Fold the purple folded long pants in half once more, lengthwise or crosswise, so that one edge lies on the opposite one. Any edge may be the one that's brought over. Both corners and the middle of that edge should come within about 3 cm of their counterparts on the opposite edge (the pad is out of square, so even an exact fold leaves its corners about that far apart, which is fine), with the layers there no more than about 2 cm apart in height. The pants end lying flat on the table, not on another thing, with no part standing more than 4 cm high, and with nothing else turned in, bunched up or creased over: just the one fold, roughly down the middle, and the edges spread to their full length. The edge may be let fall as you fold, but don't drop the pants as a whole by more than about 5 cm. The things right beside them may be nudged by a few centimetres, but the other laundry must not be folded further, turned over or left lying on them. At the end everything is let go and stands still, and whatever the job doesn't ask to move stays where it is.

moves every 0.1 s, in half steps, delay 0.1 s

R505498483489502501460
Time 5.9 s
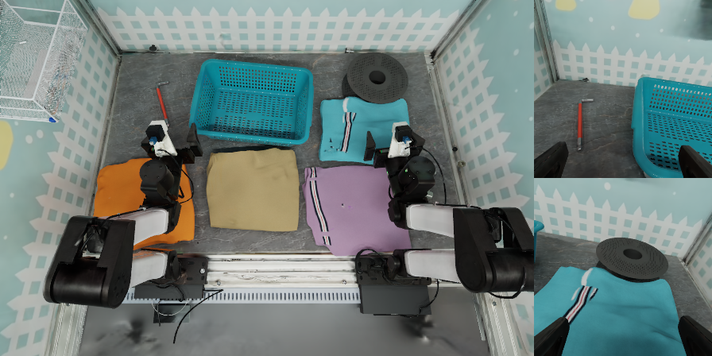C572 R585676341499519598598482505093 L439669341501511599599490500093

R511498466477502500460
R517496444465504501464
R520514431450504501485
R523542423435504503492
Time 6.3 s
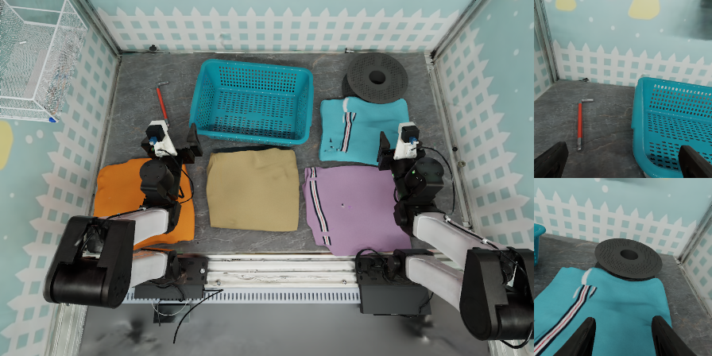C572 R587671336501523597598482504043 L439669341501511599599490500093

R522556419429502504500
R519564412424502505500
R515564405424500505500
R514560402426500505500
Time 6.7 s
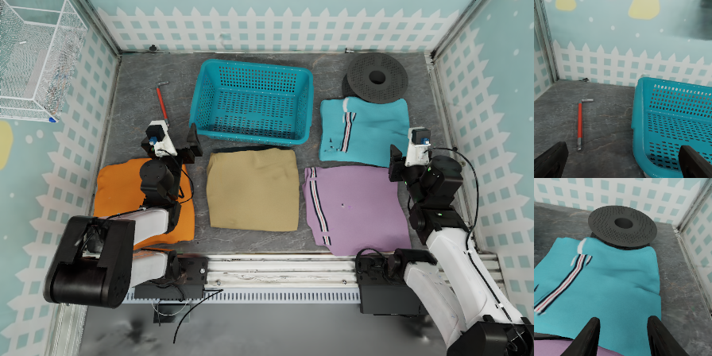C572 R591673326504548588599485504040 L439669341501511599599490500093

R514554400430500506500
R512552400434500507500
R510548401436500506500
R509546403440498507500
